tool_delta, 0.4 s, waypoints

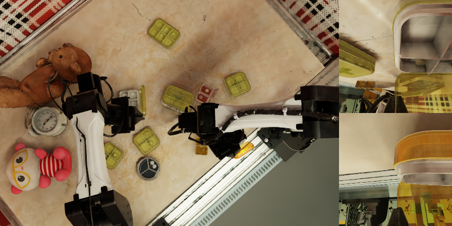R 191 803 -59, 38 73 -56, 85 -4 53, 2. L -92 795 56, 58 81 0, -3 3 100, 1. Camera 862, 0 100 9, 100 0 0

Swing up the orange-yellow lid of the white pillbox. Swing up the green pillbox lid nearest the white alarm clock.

R498497497502494498517 L510505489496470498499
